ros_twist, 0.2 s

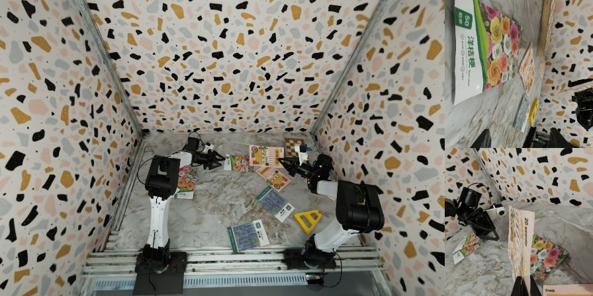R 394 -234 184, 61 79 -11, 70 -60 -39, 6. L 457 53 85, 9 -92 -38, 7 -38 92, 49. Camera -132 77 902, 64 -3 -76, -3 -100 2

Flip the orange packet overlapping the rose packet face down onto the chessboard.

right_twist: {linear: {x: 0.072, y: -0.131, z: -0.010}, angular: {x: -1.32, y: -1.31, z: -0.29}}
right_gripper: {position: 0.000}
left_twist: {linear: {x: 0.022, y: -0.002, z: -0.031}, angular: {x: 0.04, y: 0.01, z: 0.03}}
left_gripper: {position: 0.049}
